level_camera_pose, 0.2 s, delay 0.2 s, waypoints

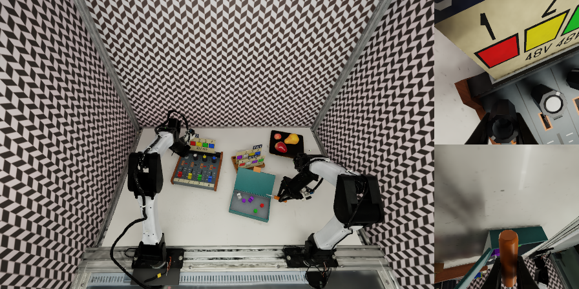R 290 811 352, -49 85 -22, 5 -22 -97, 15. L -173 801 605, 20 93 31, 82 1 -57, 27. Camera 879, 0 77 64, 100 0 0
R572703338451585478505478403015 L457700401520593531582501443027

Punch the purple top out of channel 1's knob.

R572703338451584479504478403000 L457699400520594529582500443000
